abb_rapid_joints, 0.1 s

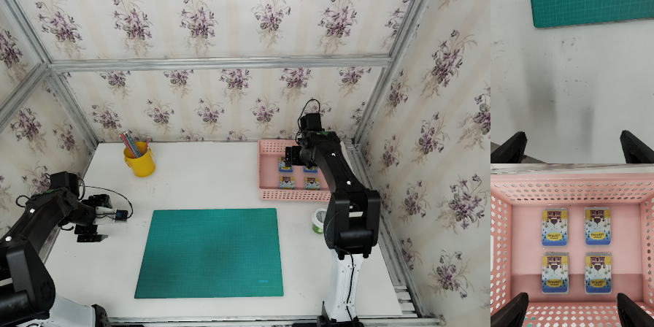R joints 2 119 107 -51 4 7, 507 -282 148, 47 -3 -88, -7 -100 0, 84. L joints 17 89 61 -47 13 108, 315 366 91, 31 -13 -94, -95 1 -32, 87. Camera -115 -77 881, 64 0 -76, -1 -100 0
T_ROB_R: MoveAbsJ [2.3,118.8,107.1,-51.3,3.6,6.6], vmax, fine, tool0;
T_ROB_R: g_MoveTo 83.7;
T_ROB_L: MoveAbsJ [17.4,88.7,61.1,-47.1,12.7,108.1], vmax, fine, tool0;
T_ROB_L: g_MoveTo 86.7;

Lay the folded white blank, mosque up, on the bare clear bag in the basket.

T_ROB_R: MoveAbsJ [1.8,114.1,103.6,-52.4,3.4,5.1], vmax, fine, tool0;
T_ROB_R: g_MoveTo 84.8;
T_ROB_L: g_MoveTo 87.2;
